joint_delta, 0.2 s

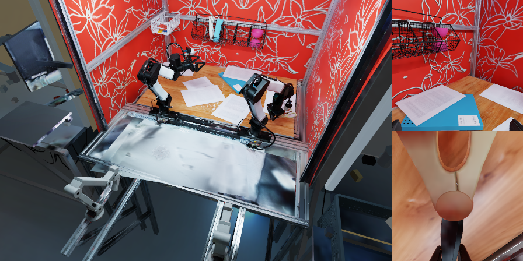R joints -35 63 36 -58 -2 14, 136 -392 54, 8 -1 -100, -77 -64 -5, 13. L joints -9 61 22 48 37 -7, 301 146 281, 67 -73 14, -74 -67 2, 95. Camera -1101 -305 1031, 68 24 -69, 33 -95 0

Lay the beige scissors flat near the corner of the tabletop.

R489540465529523538487 L500500500500500500501
